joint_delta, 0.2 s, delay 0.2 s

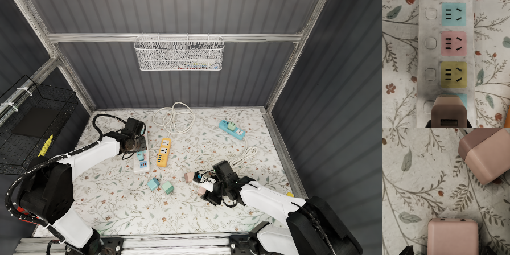R joints 28 75 26 -14 -19 -33, 200 -127 28, 20 50 -84, 92 -39 -1, 60. L joints -21 102 69 -29 -15 -28, 412 198 90, 51 9 -85, 19 -98 1, 25. Camera -52 -61 793, 63 -1 -77, -2 -100 0

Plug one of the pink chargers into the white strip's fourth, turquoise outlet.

R505513497522515509499 L497512484523499497485
